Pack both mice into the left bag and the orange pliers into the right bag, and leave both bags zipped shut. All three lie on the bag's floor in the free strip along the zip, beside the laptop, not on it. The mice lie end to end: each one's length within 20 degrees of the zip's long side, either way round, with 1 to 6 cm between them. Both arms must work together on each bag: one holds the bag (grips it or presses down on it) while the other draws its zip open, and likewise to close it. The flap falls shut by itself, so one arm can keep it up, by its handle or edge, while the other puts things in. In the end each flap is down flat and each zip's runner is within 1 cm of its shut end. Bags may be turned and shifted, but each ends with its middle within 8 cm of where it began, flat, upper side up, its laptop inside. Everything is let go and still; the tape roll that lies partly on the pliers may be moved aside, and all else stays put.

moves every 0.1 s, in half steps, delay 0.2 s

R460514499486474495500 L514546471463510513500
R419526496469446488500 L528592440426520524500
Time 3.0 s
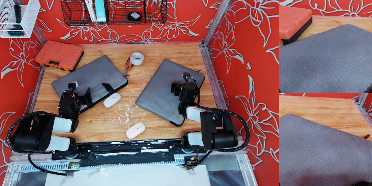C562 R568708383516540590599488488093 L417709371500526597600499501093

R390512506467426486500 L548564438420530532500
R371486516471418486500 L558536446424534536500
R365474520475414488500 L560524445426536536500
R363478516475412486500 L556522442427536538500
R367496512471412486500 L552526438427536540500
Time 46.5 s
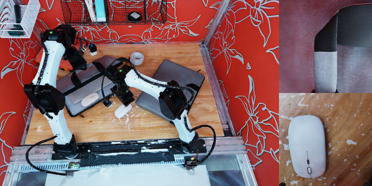C562 R477709351486599494434495575081 L428680385518598513558500419018

R524486466488496497500
R518492475492498497500
R511500483494498496500
R506504494
R502504498
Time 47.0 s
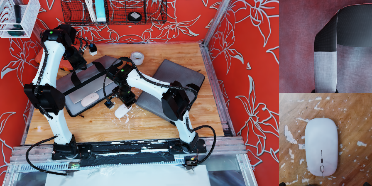C562 R480707347487599489432500574081 L428680385518598513558501419018

R500504502
R498504502
R498504502
R498504502
R498504502
R498504502
R498504502
R498504502
R498504502
R484528507504500504500
R471550512509498509500
R472578506507498508500
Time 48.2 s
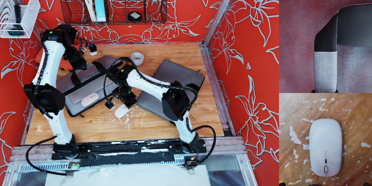C562 R481707346488598487432501573081 L428680385518598513558501419018

R478592500504498504500
R482588499502498502500
R486580499500500500500
R490560499
R494546498500502500500
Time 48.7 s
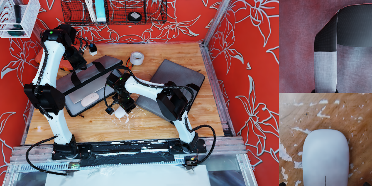C562 R479721344488598487430501571081 L428680385518598513558501419018

R496530500
R494520502
R498514502
R500514502
R500514500500502498495
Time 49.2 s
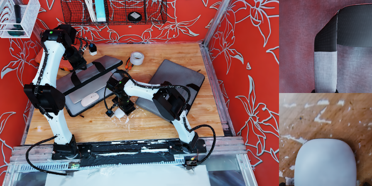C562 R478726344488598487429500571081 L428680385518598513558501419018

R502514500500502498495
R502512500500502498492
R502508500500502498492
R500502502500502498492
R500500502500502500492
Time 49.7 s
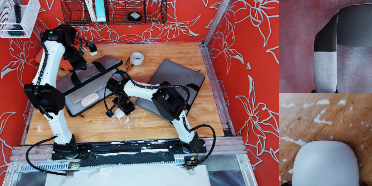C562 R478728344488598487430501571073 L428680385518598513558501419018

R500500502500500498492
R502500500500500498492
R502500500500500498492
R502500500500500498492
R502500500500500498492
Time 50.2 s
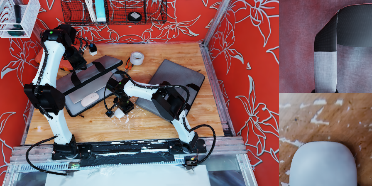C562 R478728344488598488430500572059 L428680385518598513558501419018

R502500500500500498495
R502500500500500498495
R502500500500500498506
hold
hold
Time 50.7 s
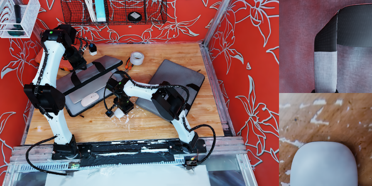C562 R478728344488598487430501572057 L428680385518598513558501419018

hold
R489470517519506515500
R476440532538512529500
R465404547554514546500
R452368560565512561500
R441368595567514569500
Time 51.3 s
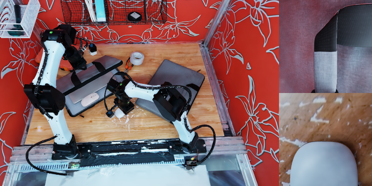C562 R479727344486599494432495573057 L428680385518598513558501419018

R441386619565514567500
R447432628552514552500
R461468627541514537500
R453476620530510528500
R440486609522504520500
